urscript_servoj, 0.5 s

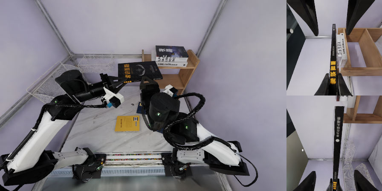R joints 69 71 97 -25 57 89, 233 -75 521, 98 21 0, 0 -2 -100, 61. L joints -37 75 99 -25 25 90, 258 20 518, 47 -88 -1, 0 1 -100, 11. Camera -56 -61 795, 63 -1 -77, -1 -100 1
servoj([1.2044, 1.2452, 1.6851, -0.4377, 0.9988, 1.5449]) # right
rq_move(86) # right
servoj([-0.6427, 1.3139, 1.7358, -0.4407, 0.4341, 1.5697]) # left
rq_move(225) # left

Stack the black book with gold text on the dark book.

servoj([1.0056, 1.3258, 1.7266, -0.4117, 0.8482, 1.5431]) # right
rq_move(89) # right
servoj([-0.6427, 1.3134, 1.7356, -0.4422, 0.4341, 1.5696]) # left
rq_move(255) # left
